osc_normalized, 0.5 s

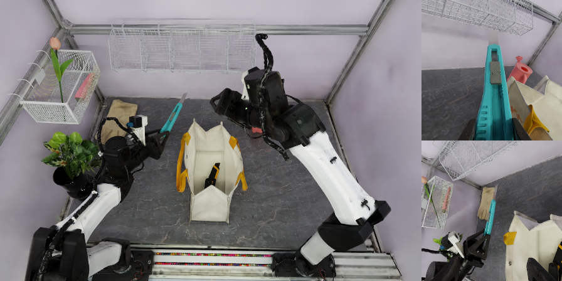R 343 -19 416, 64 57 -52, 7 -72 -70, 66. L 372 179 244, 82 -56 -15, -49 -81 32, 33. Camera -106 6 921, 55 1 -83, 2 -100 0

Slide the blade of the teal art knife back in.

[0.070, -0.045, 0.057, 0.074, -0.097, -0.019, -0.44, -0.023, -0.203, 0.223, -0.070, -0.077, -0.119, 1.00]
